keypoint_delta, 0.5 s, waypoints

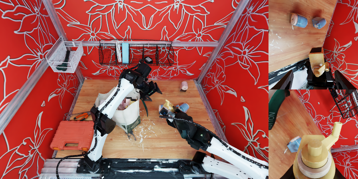R 231 653 395, -11 38 92, 56 -74 38, 48. L 131 590 458, 68 73 0, 72 -66 21, 72. Camera 880, 0 76 65, 100 0 0

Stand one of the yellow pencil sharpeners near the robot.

R529513493534540461490615439 L398493524507488469505500542
